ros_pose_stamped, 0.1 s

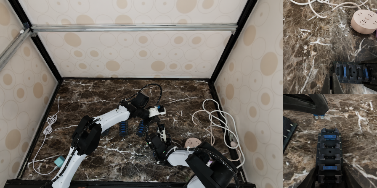R 279 -188 24, 72 -12 -69, -10 -99 7, 47. L 372 -177 72, -4 -77 -64, -100 4 2, 4. Camera -100 -74 929, 62 -1 -79, -2 -100 -1
right_pose: {position: {x: 0.2793, y: -0.1876, z: 0.0235}, orientation: {x: 0.918, y: -0.034, z: 0.392, w: 0.051}}
right_gripper: {position: 0.0465}
left_pose: {position: {x: 0.3720, y: -0.1770, z: 0.0717}, orientation: {x: 0.631, y: -0.651, z: 0.286, w: 0.311}}
left_gripper: {position: 0.0039}

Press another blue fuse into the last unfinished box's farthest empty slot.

right_pose: {position: {x: 0.2833, y: -0.1743, z: 0.0220}, orientation: {x: 0.919, y: -0.008, z: 0.393, w: 0.017}}
right_gripper: {position: 0.0404}
left_pose: {position: {x: 0.3717, y: -0.1776, z: 0.0742}, orientation: {x: 0.629, y: -0.651, z: 0.288, w: 0.312}}
left_gripper: {position: 0.0000}
